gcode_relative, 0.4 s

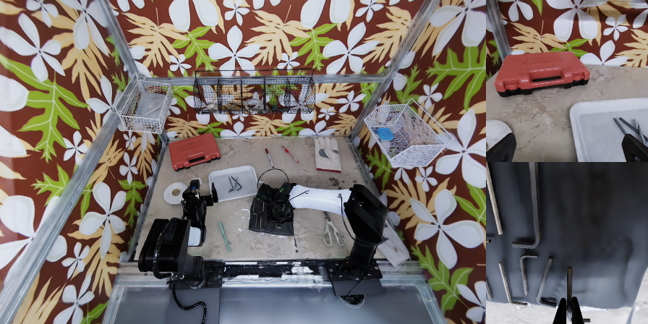R 197 -33 43, 0 1 -100, -13 -99 -1, 3. L 345 290 125, 98 1 -18, 2 -100 3, 94. Camera -118 114 892, 61 -1 -79, -5 -100 -2

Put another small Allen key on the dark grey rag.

T1 G91 G1 X-2.8 Y0.0 Z-6.4 A-0.8 B0.4 C0.1 S0.0
